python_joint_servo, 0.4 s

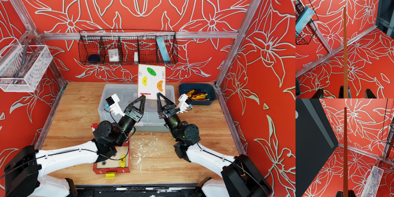R joints 35 74 31 76 1 84, 307 -101 374, 71 45 54, 50 21 -84, 4. L joints -58 82 49 55 -24 -54, 285 -28 377, 79 -51 34, -50 -21 84, 49. Camera -132 -56 877, 64 1 -76, 0 -100 -1
right.servo_j([0.609, 1.285, 0.533, 1.319, 0.023, 1.465])
right.gripper.move(0.004)
left.servo_j([-1.013, 1.425, 0.858, 0.960, -0.416, -0.948])
left.gripper.move(0.049)

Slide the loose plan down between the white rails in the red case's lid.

right.gripper.move(0.000)
left.servo_j([-0.994, 1.466, 0.913, 0.948, -0.390, -0.959])
left.gripper.move(0.048)
